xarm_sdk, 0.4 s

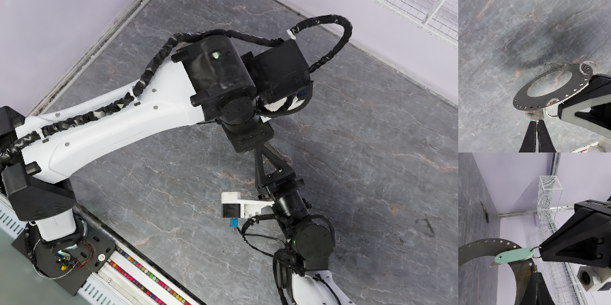R 345 61 162, 47 87 16, -1 -18 98, 2. L 355 100 189, 17 -9 -98, -48 -88 0, 2. Camera 169 7 769, 22 16 -96, 58 -81 0
right.set_servo_cartesian([345.3, 61.0, 161.7, 80.7, -4.2, 152.0])
right.set_gripper_position(16)
left.set_servo_cartesian([355.0, 99.9, 189.3, -179.9, -10.8, -28.5])
left.set_gripper_position(14)

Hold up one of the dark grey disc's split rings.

right.set_servo_cartesian([345.3, 61.0, 162.6, 80.4, 3.6, 150.9])
right.set_gripper_position(0)
left.set_servo_cartesian([356.8, 99.2, 187.8, -179.8, -11.9, -29.2])
left.set_gripper_position(0)
